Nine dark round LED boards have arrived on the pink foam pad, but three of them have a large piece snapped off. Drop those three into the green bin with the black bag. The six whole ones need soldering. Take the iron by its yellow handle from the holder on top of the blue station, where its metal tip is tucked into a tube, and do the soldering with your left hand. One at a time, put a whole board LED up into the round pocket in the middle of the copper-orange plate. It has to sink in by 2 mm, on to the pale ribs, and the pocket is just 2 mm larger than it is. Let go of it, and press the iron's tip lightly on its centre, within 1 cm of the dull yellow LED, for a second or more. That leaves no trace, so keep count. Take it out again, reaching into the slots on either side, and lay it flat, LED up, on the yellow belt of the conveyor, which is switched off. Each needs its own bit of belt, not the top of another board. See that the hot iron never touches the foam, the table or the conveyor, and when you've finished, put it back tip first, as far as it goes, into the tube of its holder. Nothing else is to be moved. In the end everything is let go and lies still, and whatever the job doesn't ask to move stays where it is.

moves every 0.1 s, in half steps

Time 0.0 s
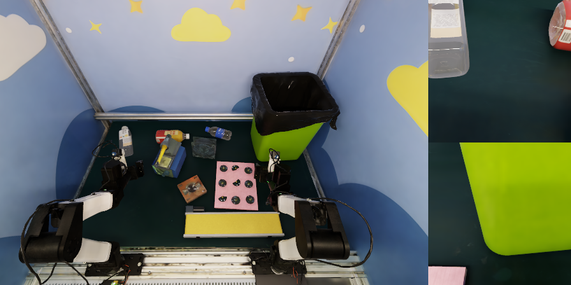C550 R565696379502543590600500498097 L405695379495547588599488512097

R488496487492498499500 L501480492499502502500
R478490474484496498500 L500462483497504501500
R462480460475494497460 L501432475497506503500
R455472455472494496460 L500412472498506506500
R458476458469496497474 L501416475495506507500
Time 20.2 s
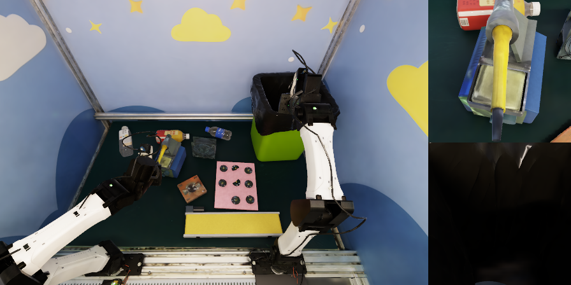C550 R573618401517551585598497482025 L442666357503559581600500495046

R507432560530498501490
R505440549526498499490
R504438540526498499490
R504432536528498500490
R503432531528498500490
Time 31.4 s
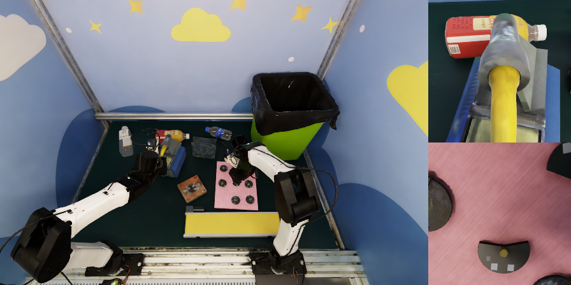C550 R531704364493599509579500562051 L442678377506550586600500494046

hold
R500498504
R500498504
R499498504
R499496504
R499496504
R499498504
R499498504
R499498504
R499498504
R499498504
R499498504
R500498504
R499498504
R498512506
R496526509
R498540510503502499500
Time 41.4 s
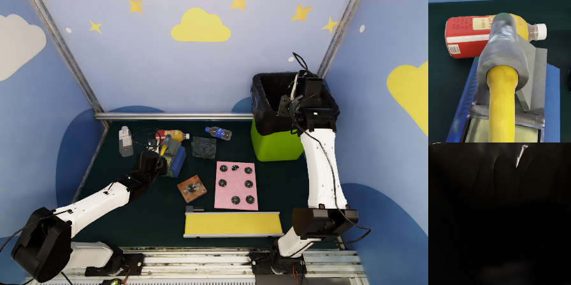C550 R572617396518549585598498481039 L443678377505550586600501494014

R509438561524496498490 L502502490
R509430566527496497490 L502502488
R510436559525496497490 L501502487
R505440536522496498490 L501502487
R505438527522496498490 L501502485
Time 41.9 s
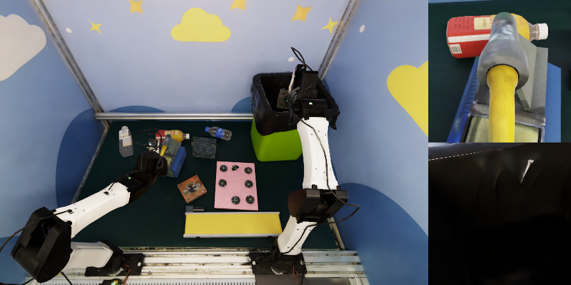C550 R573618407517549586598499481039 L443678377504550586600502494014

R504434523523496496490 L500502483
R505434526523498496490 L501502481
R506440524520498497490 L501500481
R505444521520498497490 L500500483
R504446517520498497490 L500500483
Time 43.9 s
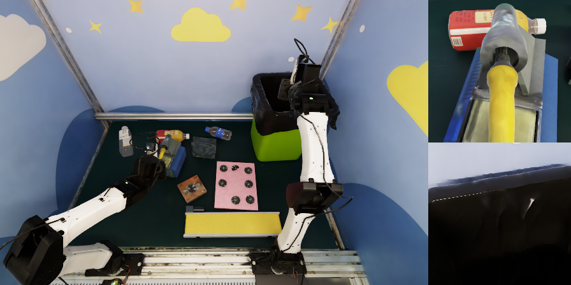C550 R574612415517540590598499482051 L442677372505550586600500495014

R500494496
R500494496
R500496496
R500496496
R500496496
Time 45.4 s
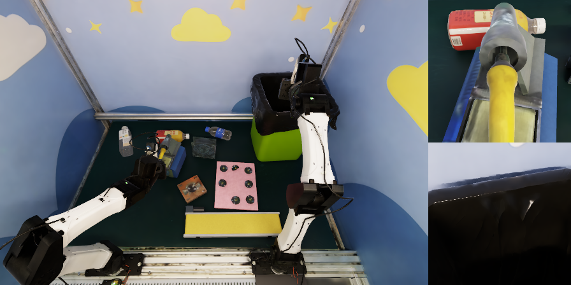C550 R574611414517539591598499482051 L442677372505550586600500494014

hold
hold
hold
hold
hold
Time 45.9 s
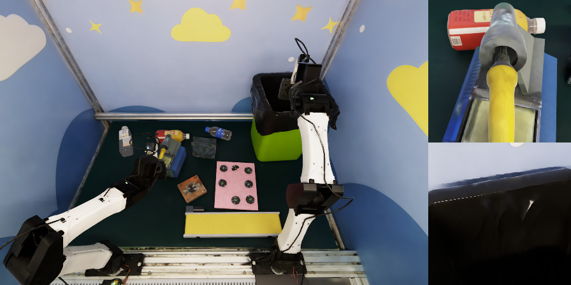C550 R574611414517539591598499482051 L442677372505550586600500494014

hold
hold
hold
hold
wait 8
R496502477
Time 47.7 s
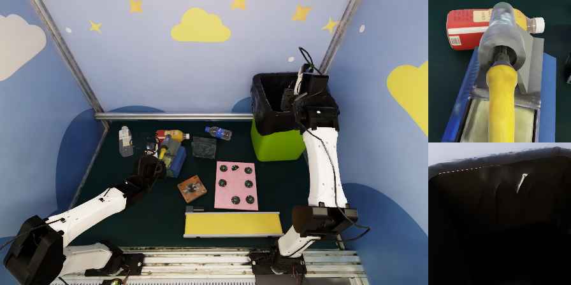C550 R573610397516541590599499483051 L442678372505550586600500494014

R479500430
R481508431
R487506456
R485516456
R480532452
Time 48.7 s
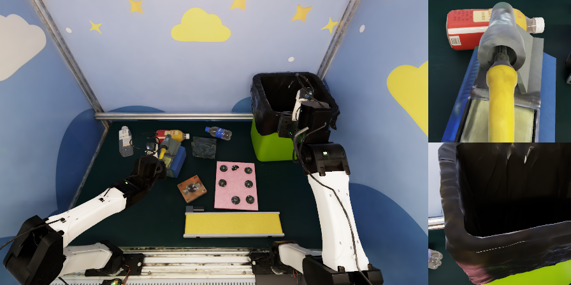C550 R564613371513541591599498487051 L443678372506550586600500494014

R469596475463490497500
R467604479464488495500
R463610479462486494500
R458614480462484494500
R458610482462484494500
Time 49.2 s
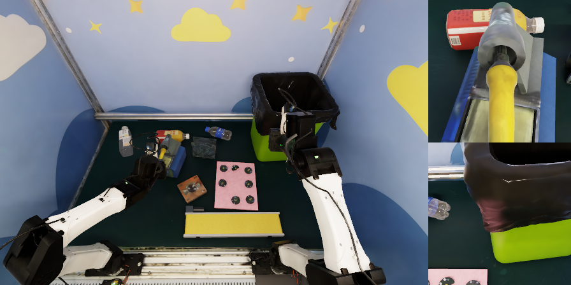C550 R558627366508555583600495495051 L443678372506550586600500494014

R458610482462484494500
R471582487472488496500
R469586492470488495500
R467594498468486494500
R457608501462482494500
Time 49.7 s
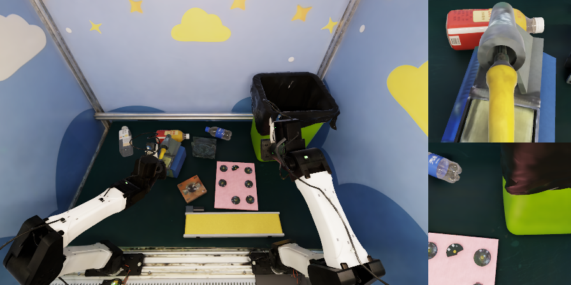C550 R551641363502568573600492505051 L443678372506550586600500494014

R456620509458482493500
R456620513458482493500
R458616514458480493500
R460612521460480493500
R462610526460480493500
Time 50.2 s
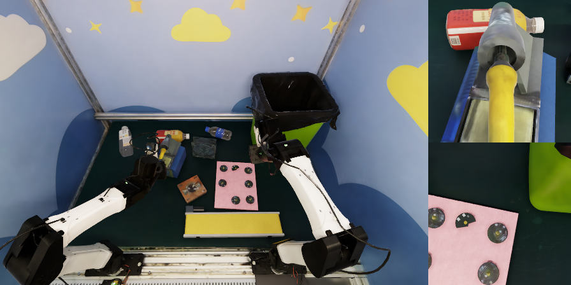C550 R545658368498582557598491516051 L443678372506550586600500494014

R461608530460480493500
R469576518472484496500
R468566522474482496500
R467564526474482496500
R461580536468480494500
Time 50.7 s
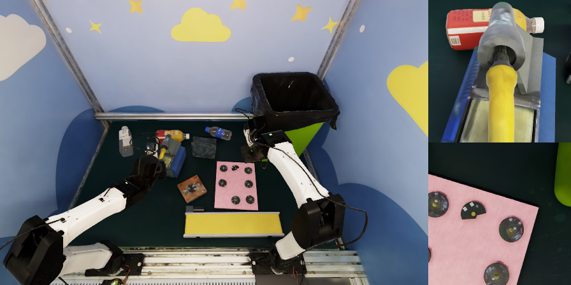C550 R540671375496590543596492525051 L443678372506551586600500494014

R469574520472484496500
R472578513470484495500
R472574513472484496500
R465586525467482496500
R472578513470484495500
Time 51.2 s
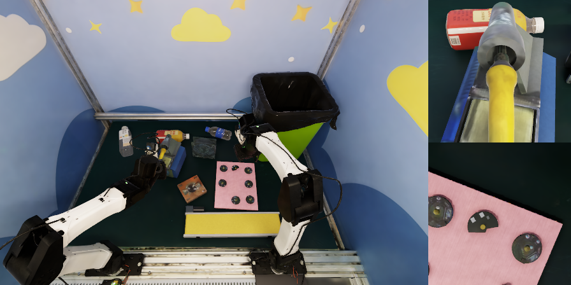C550 R535683382495595530594494533051 L443678372506551586600500494014

R475582503470484495500 L500498494
R480574497470484495500 L499498487
R479572499472484496500 L498498482
R481574495470486495500 L498498478
R484564485472488496500 L497500480
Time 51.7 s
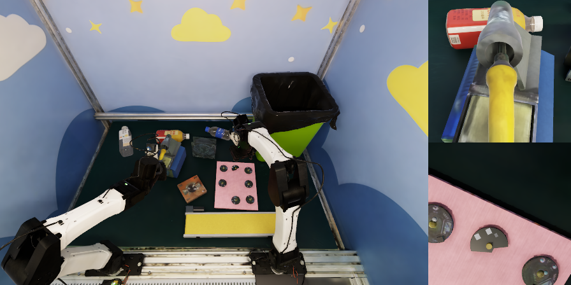C550 R532693387495598520592496540051 L443677370506550586600500493014

R487556482477490498500 L496500481
R491550479482492497500 L498500482
R493550478484494498500 L496500481
R493554480484494498500 L496500481
R493560478484494498500 L498500482
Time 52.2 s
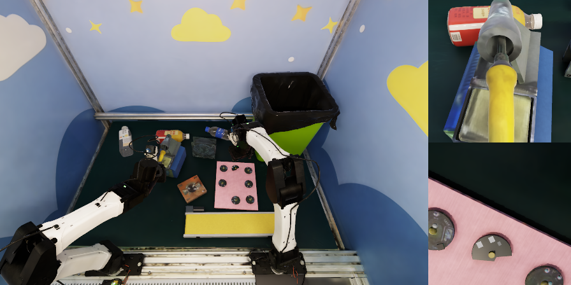C550 R531695388495598519591497541051 L443677368505550586600501493014

R494566476482494497500 L498500482
R495568474482496497500 L497500484
R495562474482496497500 L497500486
R495554474482496497500 L497500490
R495548473482496495500 L497500492
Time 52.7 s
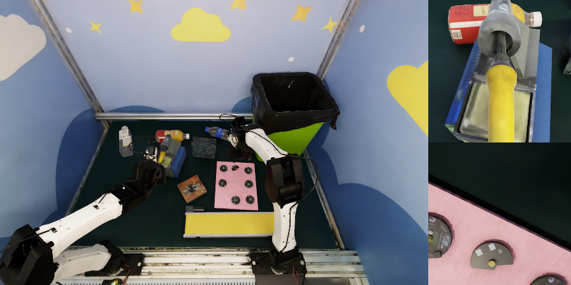C550 R531698388494598519591497542051 L443676367505551586600501493014

R495546473482496495500 L498500493
R495546473482496495500 L498500493
R497546473482496495500 L498500495
R499542474484496496500
R501526479488498498500
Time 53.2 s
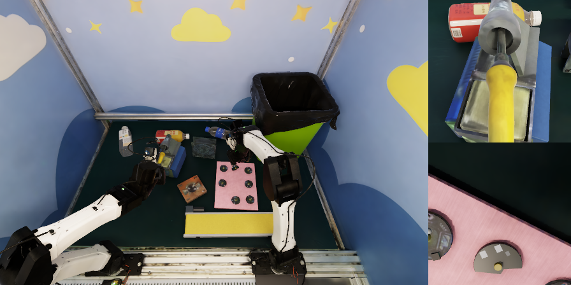C550 R530704386496599513590498543051 L443677366505551586600500494014

R501510485494498500500
R500500494
R500498496
R501498496
hold
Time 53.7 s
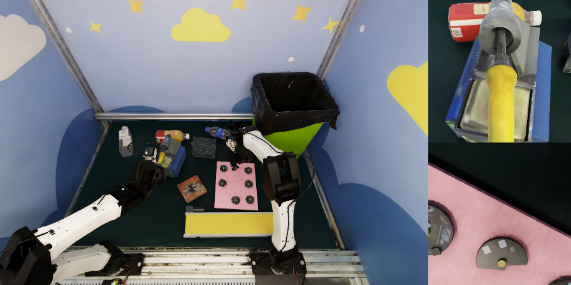C550 R530705385496599511590499544051 L442677366505551586600500494014

hold
R500496500
R499496502
R499494502
R499496502
R499496502
R499496502
R499496502
R499496502
R499496502
R499496502
R499496502
R501516503500498500500
R500530504500494500500
R502542505500492500500
R502538505500492500500
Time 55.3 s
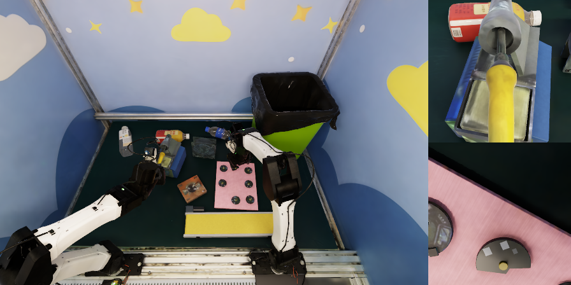C550 R530706384496599511589499545051 L442677366506551586600500494014

R502538507
R501540509
R502544507
R502546505
R502546505497498501500
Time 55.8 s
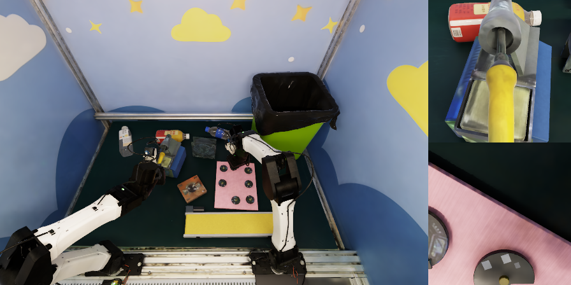C550 R530710385495599512588499547051 L442677366506551586600500494014

R502544505
R502542505498496499500
R501538503
R501532503
R504528501
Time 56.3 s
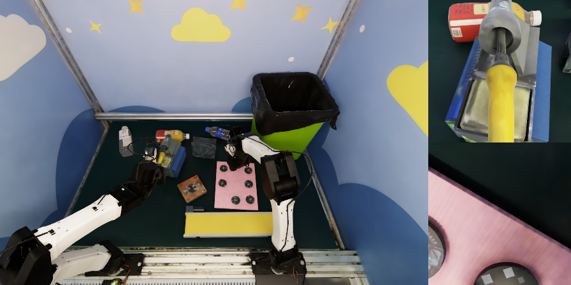C550 R530713385494599512587499549051 L442677366506551586600500494014

R504526501
R506526502
R504526500
R504522500
R503514499
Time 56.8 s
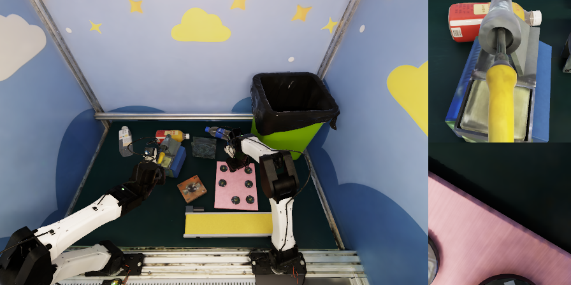C550 R530716385495599511587499549051 L442677366506551586600500494014

R501504503
hold
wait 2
R502502501
R502504501
R502504501500502500480
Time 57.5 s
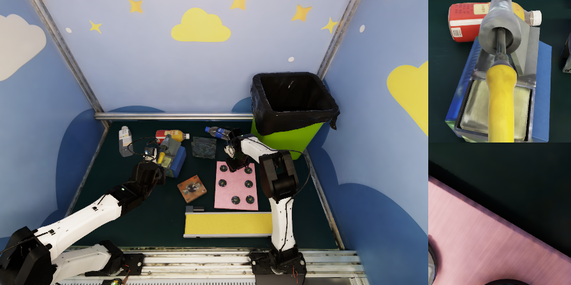C550 R530716385495599511587499549047 L442677366506551586600500494014

R502504501500502500480
R503504499498502499489
R503504499498502499493
R503504499498502499493
R503504499498500499493
R503504499
R503504499
R503504499
R503502499
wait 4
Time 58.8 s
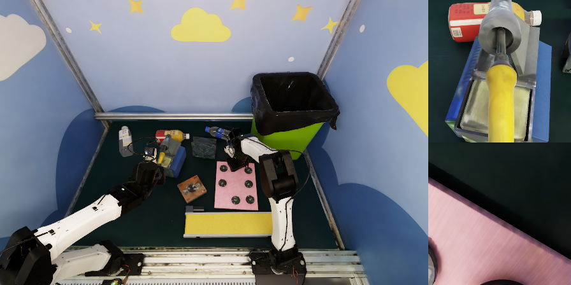C550 R529716385494599511587499549039 L442677366506551586600500494014

R502482488
R501462479
R506436468502502501490
R507408460506504500490
R506390455512506502490
R509372465524510505490
R510374468529512507490
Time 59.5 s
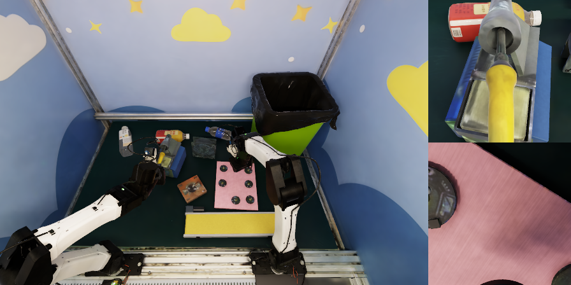C550 R532705378495599512588499547039 L442677366506551586600500494014

R513380466532516506490
R507410477524512505490
R508410479526514505490
R510408478528514506490
R517394468532516506490
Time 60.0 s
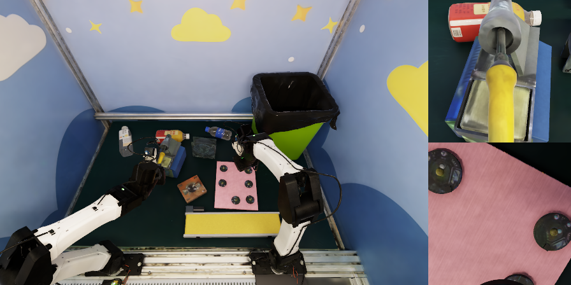C550 R535692373494597524591495540039 L442677366506551586600500494014

R510406478530512505490
R510404480532514506490
R513408477529516507490
R517400468531518508490
R511412476528514506490
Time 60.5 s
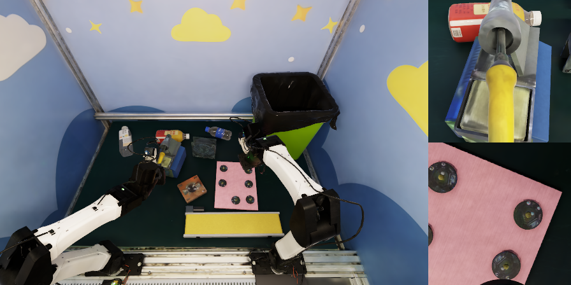C550 R538677369495592538594492532039 L443677366506551586600500494014

R513410477529514507490
R516410474530514505490
R518398470534516506490
R514412475529512507490
R514408480531514508490
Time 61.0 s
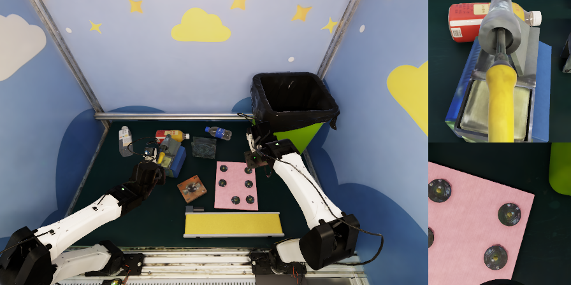C550 R542665365497587549597490524039 L443677366506551586600500494014

R517404483532514506490
R523386483538518508490
R517394489536514507490
R521384495540514509490
R527384497540516509490
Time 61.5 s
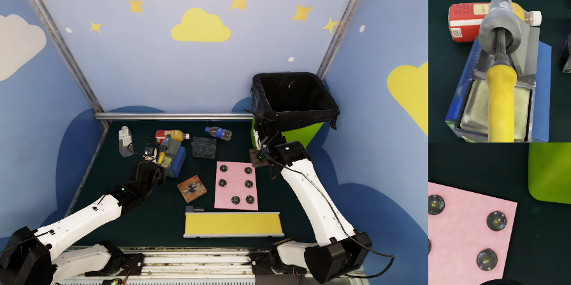C550 R545654362500581558598489516039 L443677366506551586600500494014

R533374498541518509490
R527390497537514510490
R530386499540514509490
R534384500540514509490
R539372504544518508490
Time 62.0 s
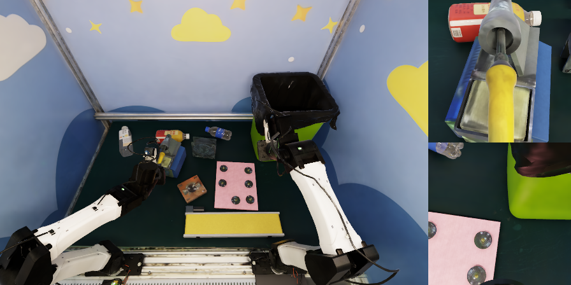C550 R551642364503574567599489507039 L443677366506551586600500494014

R530388501540514509490
R529386498540512509490
R532380499541514509490
R540362502548516510490
R526384499542512507490
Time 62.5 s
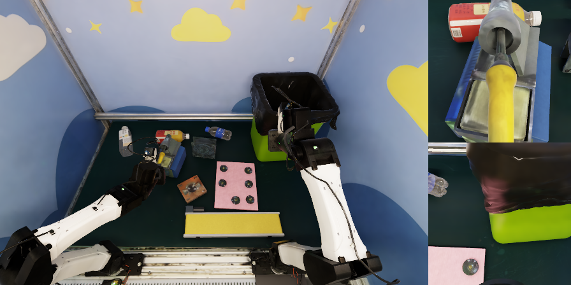C550 R558628366508564576600491497039 L443677366506551586600500494014

R526390505542512507490
R529384513544514508490
R537368521550516508490
R536368539552516509490
R533380553548512508490
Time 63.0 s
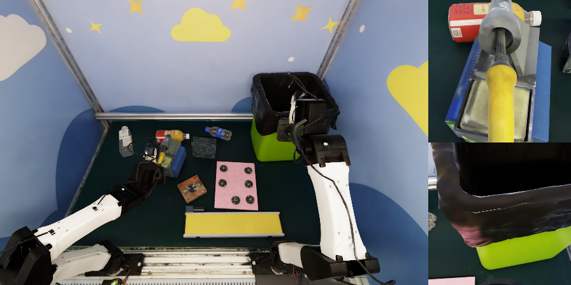C550 R565618370515555582599494487039 L443677366506551586600500494014

R529390558545510506490
R522406566538504506490
R513416571536500505490
R509422576535498505490
R505428581533496504490
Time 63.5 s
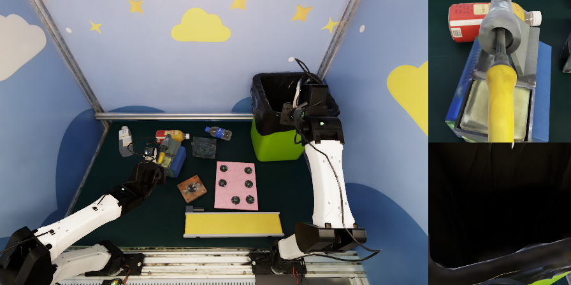C550 R571616386518552584598496481039 L443677366506551586600500494014

R505430581532496501490
R505428581532496501490
R500422551532496499490
R500422551532496499490 L500500489
R499422553532496499490 L499498480
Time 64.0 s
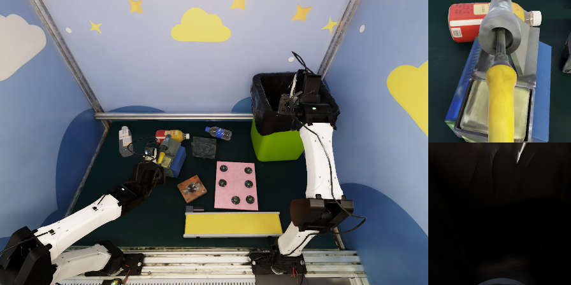C550 R573619401517552584598497481039 L443677365506550586600500493014

R502420563532496499490 L497498473
R500426549530496499490 L495498474
R498430538529496498490 L491500469
R498422529530498499490 L491502462
R498414527530498499490 L490502460497496503490
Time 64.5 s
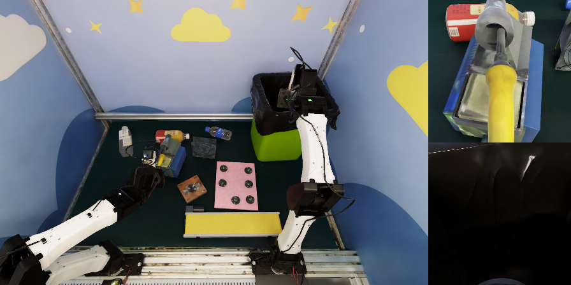C550 R575621412517551584598497482039 L443675361508549587600498492014

R497418525530498499490 L488504463496496505490
R497422514528498500490 L488506474496496505490
R495428502526498499514 L487508478496496505490
R493422497526496499514 L485508477496494505490
R491422495526496499510 L487508473496494505490
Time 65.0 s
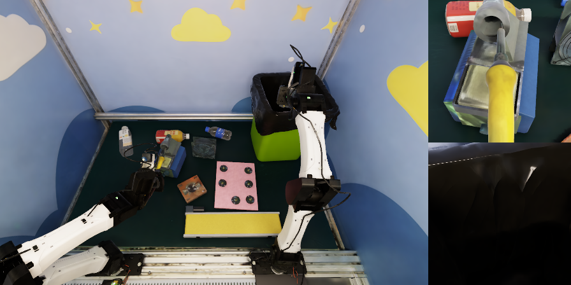C550 R575621415517550585598498481051 L444674358508549587600498492014

R491422495526498499500 L485508473496494505490
R493424495526498499500 L483508472498494506490
R493428495524498498500 L483510478497494507490
R494438493520498499500 L484510485497494507490
R493450491515498499500 L484510492495494507490
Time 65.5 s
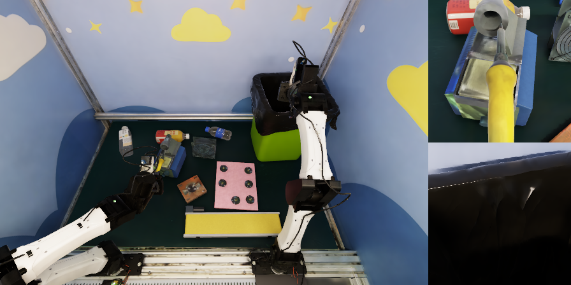C550 R575616416517544588598499482051 L444673354508549587600498492014

R495466490511498500500 L486510492496496505490
R497480490506500500500 L486508492496496505490
R498492493 L488508493498496506490
R500510500 L487506495499496504490
R500522504494500500500 L491504496
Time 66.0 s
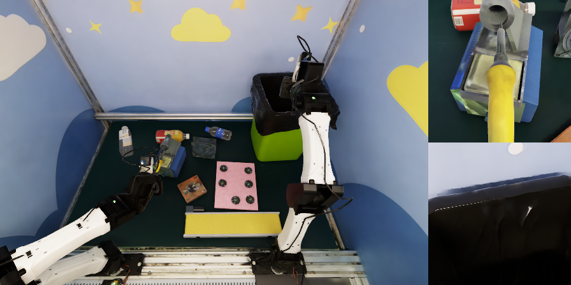C550 R575608414517538591598500482051 L442674354506550586600499493014

R502524505494500500500 L494504498
R500520504 L496502499
R501514503
R499506502
R501504503
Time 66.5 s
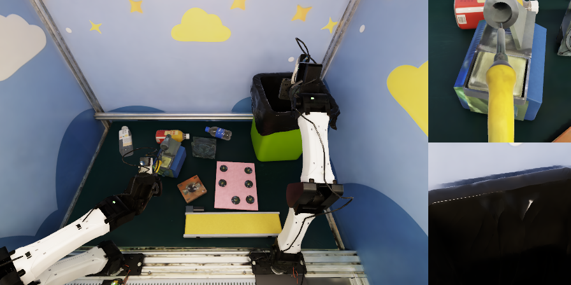C550 R575611414517540590598499482051 L442675353505550586600500494014

hold
hold
R496502477
R492502454
R487498427
R484474408506500500500
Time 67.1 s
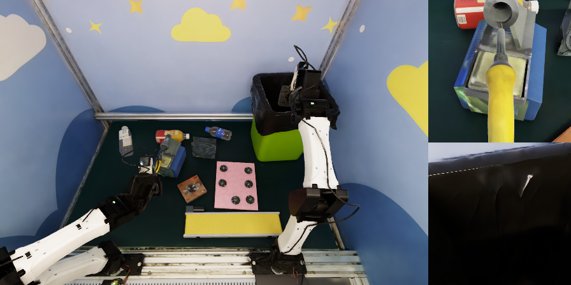C550 R574616407516545588598499483051 L442675353505550586600500494014

R479460402511500500500
R484464434511500500500
R489480440508502501500
R491498439
R488512425
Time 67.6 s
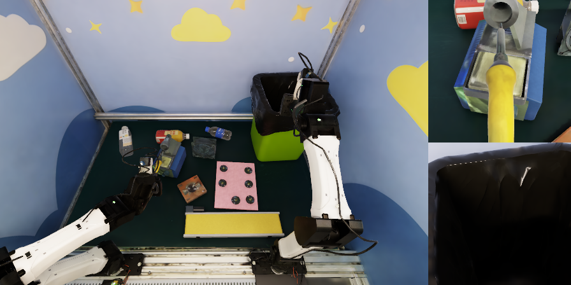C550 R571612392515541590599499484051 L442675353505550586600500494014

R490496436
R489496434504504501500
R488512429
R485534422497506503500
R490522441499506502500
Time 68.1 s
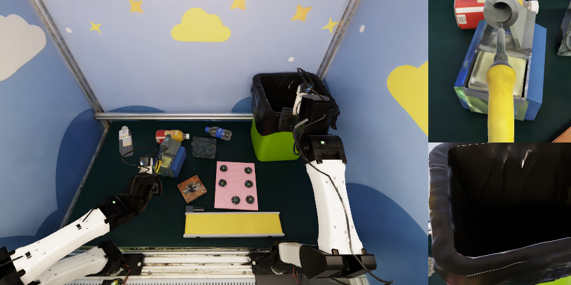C550 R567613377514540591599498485051 L442675353505550586600500494014

R493530446490502503500 L500492489
R491548450482498502500 L500486477
R483574442470494501500 L498480467497500501490
R484570451471494502500 L497484473
R481572454471494502500 L494476472494498504490
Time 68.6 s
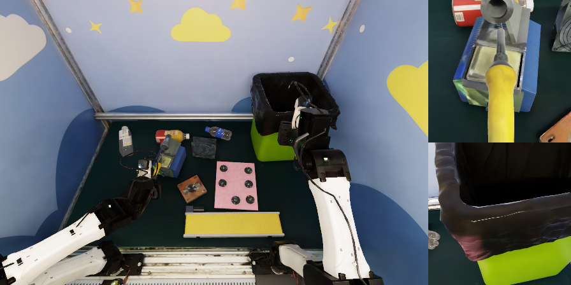C550 R565619367513546588599497487051 L442673349507551586600500493014

R480584456470492501500 L493462467492498503490
R475598452465490502500 L494448459493498502490
R483580461471492502500 L493456467496496500490
R481576461472492500500 L489472472485496505490
R480580458472490500500 L487484478476498508490
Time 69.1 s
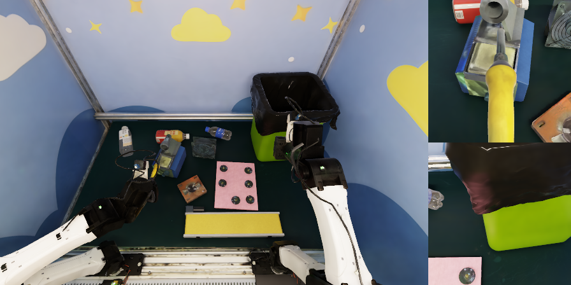C550 R562632360508558581600495494051 L442666343507554584600499492014

R475594452468490501500 L491480479469500508490
R483578459472492500500 L496484481474502505490
R482578463472492500500 L497496480470504506490
R480582462472492500500 L496500477465506508490
R476596457468490501500 L496490477461506507490
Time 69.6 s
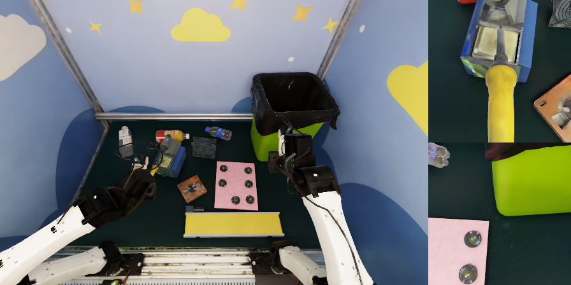C550 R558646353504569573600494501051 L442662341506566575600501492014

R482578463472492500500 L499488480471504504490
R482578468472492500500 L498494476469506503490
R480582469472492500500 L497498473466506504490
R475598465468490501500 L498494476462506505490
R482578469472494500500 L500494477469506503490
